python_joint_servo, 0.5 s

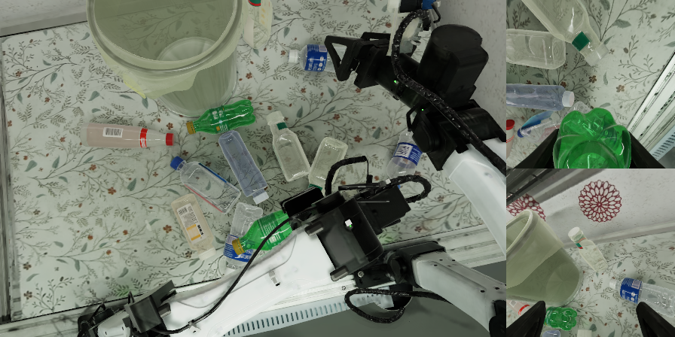R joints 1 79 55 -1 -21 20, 425 -237 256, 85 37 -38, 18 -88 -44, 89. L joints -74 129 127 -89 -8 2, 145 -100 154, 15 6 -99, -96 -24 -16, 56. Camera 149 -9 771, 17 -3 -98, -20 -98 0
right.servo_j([0.011, 1.386, 0.966, -0.022, -0.365, 0.354])
right.gripper.move(0.089)
left.servo_j([-1.289, 2.256, 2.223, -1.555, -0.148, 0.034])
left.gripper.move(0.056)

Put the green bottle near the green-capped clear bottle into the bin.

right.gripper.move(0.090)
left.servo_j([-1.198, 2.138, 2.297, -1.560, -0.317, 0.227])
left.gripper.move(0.046)
